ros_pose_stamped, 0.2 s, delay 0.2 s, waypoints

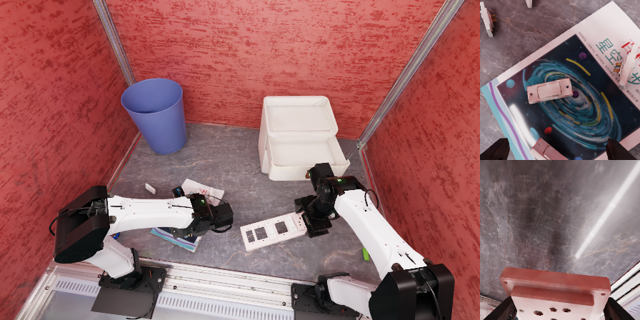R 197 -228 132, 4 17 -99, -93 -36 -9, 69. L 188 167 89, 42 42 -81, 63 -77 -7, 78. Camera -114 -32 821, 62 4 -78, 10 -99 2
right_pose: {position: {x: 0.1973, y: -0.2283, z: 0.1319}, orientation: {x: -0.824, y: 0.560, z: 0.032, w: 0.079}}
right_gripper: {position: 0.0692}
left_pose: {position: {x: 0.1881, y: 0.1669, z: 0.0886}, orientation: {x: -0.899, y: -0.310, z: -0.280, w: 0.136}}
left_gripper: {position: 0.0784}

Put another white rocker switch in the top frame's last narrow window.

right_pose: {position: {x: 0.1971, y: -0.2278, z: 0.1320}, orientation: {x: -0.824, y: 0.561, z: 0.032, w: 0.080}}
right_gripper: {position: 0.0544}
left_pose: {position: {x: 0.2035, y: 0.1874, z: 0.0822}, orientation: {x: -0.861, y: -0.362, z: -0.323, w: 0.153}}
left_gripper: {position: 0.0785}
